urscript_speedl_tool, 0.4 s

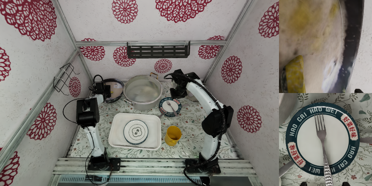R 242 662 515, -1 97 25, 99 -1 11, 36. L -293 765 695, 5 55 83, 2 -84 55, 56. Camera 857, -2 76 64, 100 2 0

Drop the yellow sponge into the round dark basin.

speedl(in_tool([-0.083, 0.002, 0.201, 0.00, -0.30, -0.27]), a=5) # right
rq_move(159) # right
speedl(in_tool([-0.002, 0.001, -0.008, 0.00, 0.00, 0.00]), a=5) # left
rq_move(102) # left
